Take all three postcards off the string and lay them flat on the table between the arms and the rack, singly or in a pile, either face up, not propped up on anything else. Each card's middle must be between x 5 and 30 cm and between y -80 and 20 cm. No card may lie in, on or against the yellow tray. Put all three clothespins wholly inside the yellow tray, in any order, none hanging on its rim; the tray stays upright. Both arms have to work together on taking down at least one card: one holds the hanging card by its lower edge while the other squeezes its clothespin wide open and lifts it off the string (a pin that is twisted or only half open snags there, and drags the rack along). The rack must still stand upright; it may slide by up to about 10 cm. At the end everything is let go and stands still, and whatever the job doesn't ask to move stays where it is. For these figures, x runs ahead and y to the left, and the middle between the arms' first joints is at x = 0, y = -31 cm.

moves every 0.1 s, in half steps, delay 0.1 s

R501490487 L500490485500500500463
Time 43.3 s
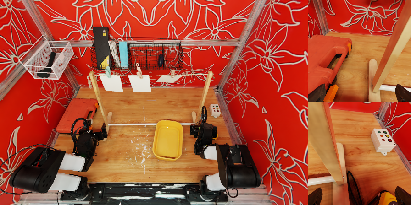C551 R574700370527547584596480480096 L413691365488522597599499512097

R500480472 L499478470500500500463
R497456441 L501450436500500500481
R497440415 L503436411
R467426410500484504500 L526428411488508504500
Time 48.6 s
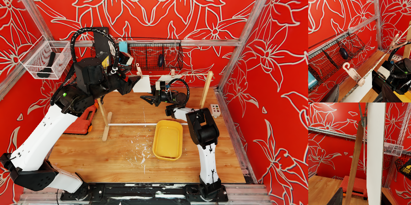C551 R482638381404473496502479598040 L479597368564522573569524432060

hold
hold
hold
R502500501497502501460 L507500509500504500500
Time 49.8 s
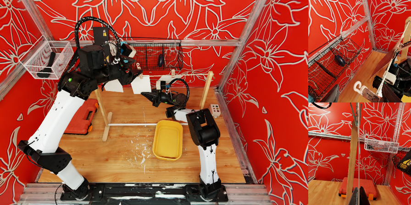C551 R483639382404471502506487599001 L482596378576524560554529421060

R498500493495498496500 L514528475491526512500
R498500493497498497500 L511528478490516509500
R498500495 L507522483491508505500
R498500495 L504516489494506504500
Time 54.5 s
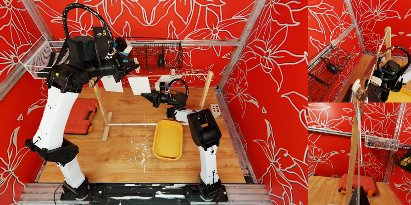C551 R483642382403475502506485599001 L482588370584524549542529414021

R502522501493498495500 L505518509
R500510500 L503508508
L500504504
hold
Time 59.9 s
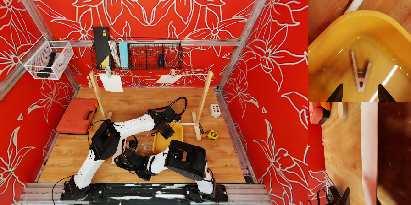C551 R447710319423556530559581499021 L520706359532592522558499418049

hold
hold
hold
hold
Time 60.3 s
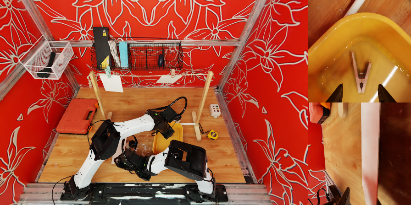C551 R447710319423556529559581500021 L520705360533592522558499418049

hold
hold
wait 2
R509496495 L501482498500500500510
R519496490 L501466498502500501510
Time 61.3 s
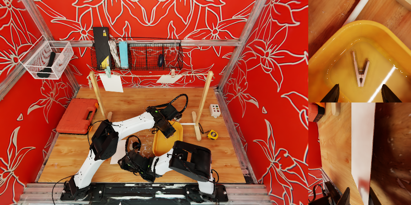C551 R454710316424559528561579500021 L521698360533592522558499418059

R537422482503504508500 L407336489519490484500
R524410492503504503500 L391338494526488478500
R516404515513504499500 L386348496529486475500
R512406530524502494500 L395352504533486470500
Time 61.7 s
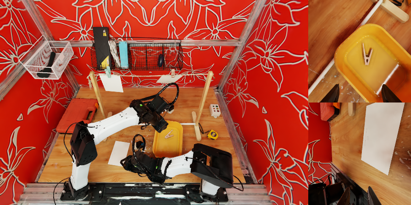C551 R459697313421553529556583502021 L507676358538587530562500422059

R509416549540498490500 L403356505536488469500
R513428561552496488500 L403358505535488471500
R515438570560496489500 L402356504535490471500
R513438572564494491500 L402354502535490471500
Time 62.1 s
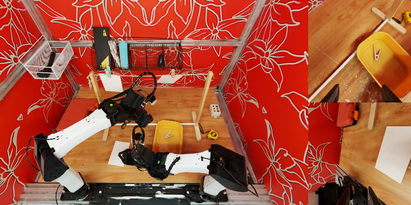C551 R459683319420548536557580518021 L489656358547576546569501428059

R507422574571492494500 L400358497535490471500
R501400580576490498500 L402362494534492473500
R496380587585486503500 L403364490534494473500
R495368588590484505500 L404366488532496474500
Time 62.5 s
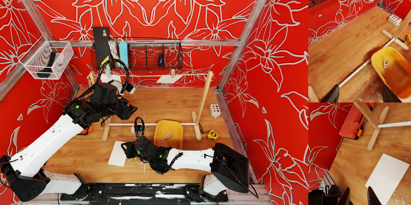C551 R461676330421542546561566544021 L470635359551560562576503436059

R494366586593482504500 L407366485532496474500
R492366581594480502500 L408362483532498474500
R490366575594478502500 L416362480534500475500
R488376575594478502500 L424364474533502476500
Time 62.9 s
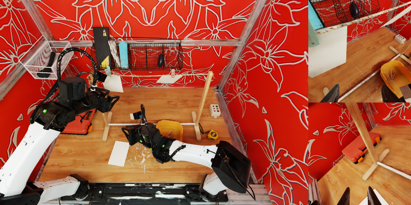C551 R463660345419521554558541571021 L452618360550544574583500444059

R486394568588478500500 L452392470526506482500
R487406559582478498500 L472414472520510487500
R486422540567482498500 L495446474514512492500
R489432523553484502500 L504464478510512495500
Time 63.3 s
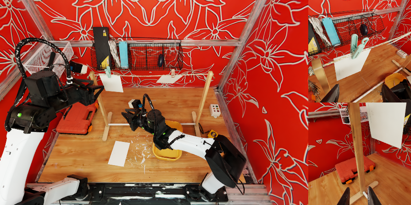C551 R463645359415502552552508585021 L441605360551531580585498447059

R489456506535488503500 L510470480510510497500
R489476500521490502500 L507472481509508499500
R493490502510494502500 L507472483511506500500
R494492504506496502500 L504472484511506500500
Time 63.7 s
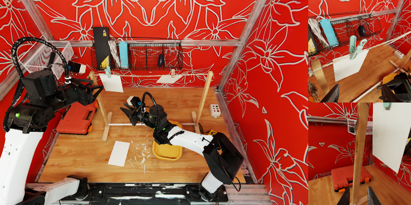C551 R462639360412494547547493588021 L442604359553530579583497445059

R495494507 L503472486509504499500
R495494507 L503476488509504499500
R498496506 L501484492
R499496504 L501496498
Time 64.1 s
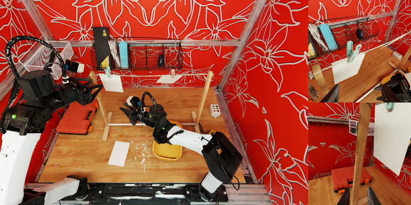C551 R461639360411493546546492588021 L442601357555527579582499443059

R499494502
R499496502 L500502506
L500502506
L500502506
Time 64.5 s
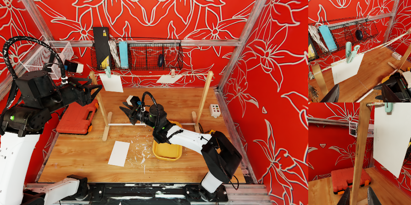C551 R461638361411492545546491588021 L442600356556527579582499442059

L500502506
L500502504
L500502504
hold
hold
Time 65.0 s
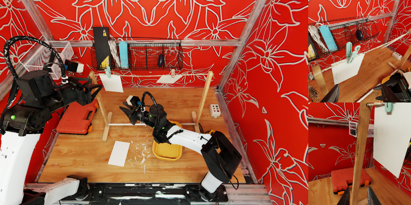C551 R461638361411492545546491588021 L442600357556527579582499442059

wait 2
R494506509501496503518 L500500504503500503500
R489512517504490506518 L503500510507502509500
R476522538510476513510 L508496518514508518500
R466526549515464517500 L511494526522512526500
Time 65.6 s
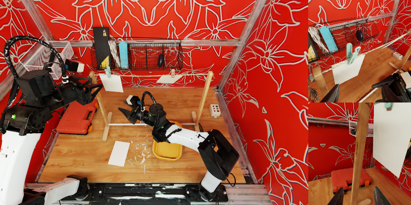C551 R460640363410491543544492589039 L442600358556526579581502442059

R454528562523450524500 L514490529529516531500
R446526560527440530500 L517484528534518535500
R452502550531438531500 L518478526537520536500
R463482539530442529500 L516474526537520536500
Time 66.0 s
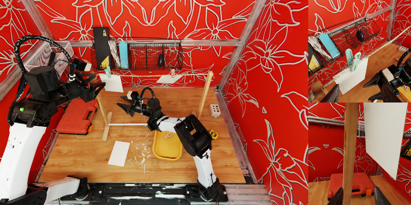C551 R452650380405479524527489596039 L444601363557526578576520438059

R483446510525452525500 L513478520531516530500
R496424494519464523500 L512482513525514523500
R503432475510476517500 L507486505518510515500
R503448475503484514500 L504488500512506509500
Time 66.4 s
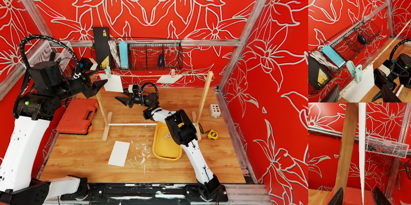C551 R449643386407464500508478597039 L446599368559524577567538436059

R500484485495490507500 L503490497507504505500
R496504494491494501500 L501492496
R492512499492498499500 L501492496
R490516503493498497500 L501494496
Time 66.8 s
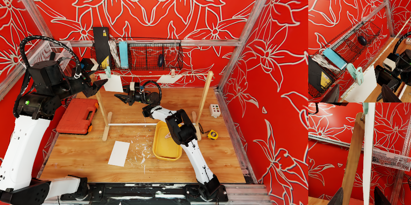C551 R450637383409459494505475597039 L446599368560523577565543437059

R490518503493500497500 L501496496
R490518505491500496500
R491516505493500497500
R493516506493500497500
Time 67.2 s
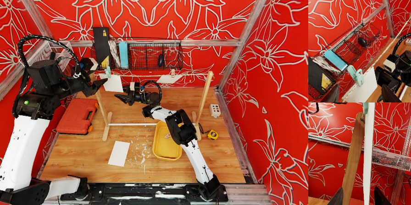C551 R450637383409459494504476597039 L446598367561522576564543437059

R495514507494500498500 L500504500
R496508505 L500504500
L500504500
R498496499 L500504500
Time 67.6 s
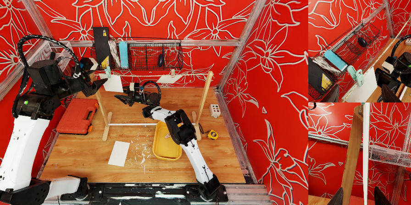C551 R449639384409460495504479598039 L446598367561522576564543436059

R501494498
R501494498
R500494500
R502494501
R502494501
R502496501
R501496498
R501496498
R502494505504500500460 L507504509500510506500
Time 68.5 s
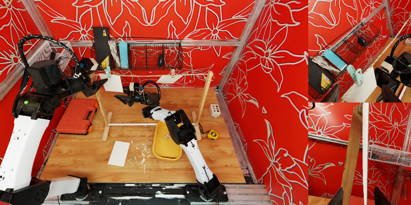C551 R449640384409460495504479598039 L446598367561523576564543436059

R502492512509500499460 L512506518499520513500
R502492518513500499483 L519512529498530521500
R500500522518500498500 L525520529498540527500
R503498525520500499500 L528524522497542529500
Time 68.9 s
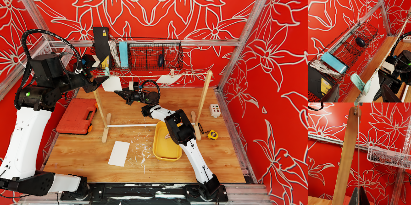C551 R448638385409459493503476597001 L447597372565526571556547432059

R507496526520502499500 L529526514496542526500
R509498525518502498500 L521524495495532519500
R509496525518502498500 L512522485496520511500
R509498521514502497500 L506518479495512507500
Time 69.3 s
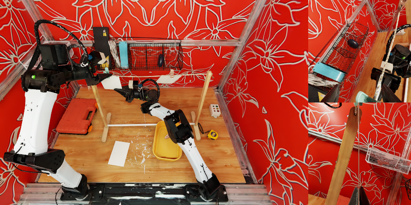C551 R448637388409459490504468595001 L451599377572535560538552424059

R509500514508502497500 L504510484497508503500
R510502508 L503506488
R508502507 L502502490
R508502507 L503500493
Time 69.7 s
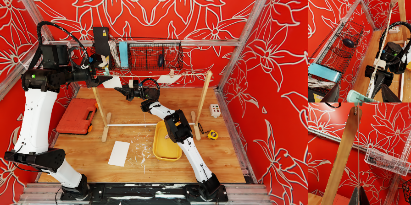C551 R448637389409460488504465594001 L451601376574537557534552422059

R508502507 L501498496
R508502507
R509502506
R507502505
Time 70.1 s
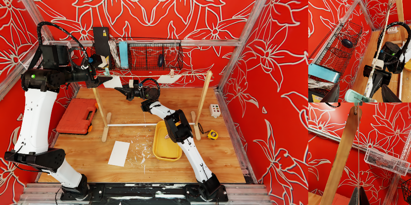C551 R448637390409460489504464593001 L451601375574537556534551421059

R504502501
hold
hold
hold
L500504496500498500460
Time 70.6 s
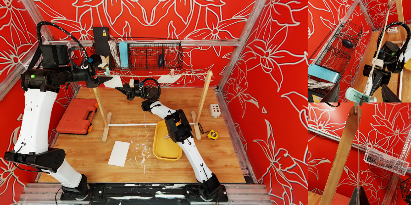C551 R449637390409461489504464593001 L451600375574537556533551421059

L499506491500498500460
L499506491500498500471
L498514493496498500489
R494494493 L499512497496498500491
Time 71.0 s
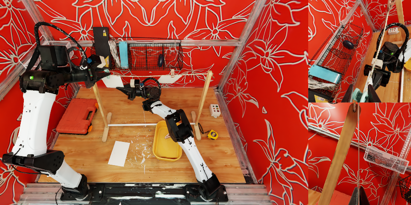C551 R450638391408462489504463593001 L451600374575536556534553422022

R494492493 L499512497496498500491
R494490493 L501512498496498500491
R496490494 L501512498
R497490497 L501512498
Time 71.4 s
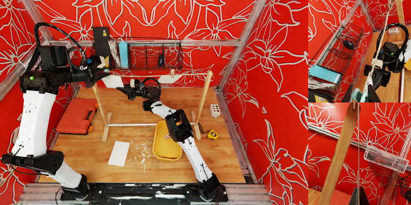C551 R450638391408462489504464593001 L451600374575535557534553422022

R497492497 L498512499494498500490
R499492497 L498512499494498500490
R501492498 L498512499494498500490
R503492499 L500512500494500500490
